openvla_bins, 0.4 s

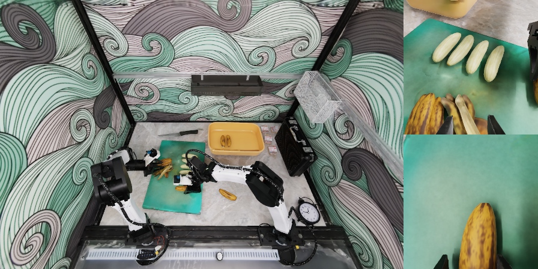R -86 290 881, -59 59 55, -12 -74 66, 42. L -223 169 898, 82 11 57, 34 69 -63, 30. Camera 892, 0 -65 -76

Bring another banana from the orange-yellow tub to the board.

136 128 126 124 108 139 115 144 155 109 129 134 135 84
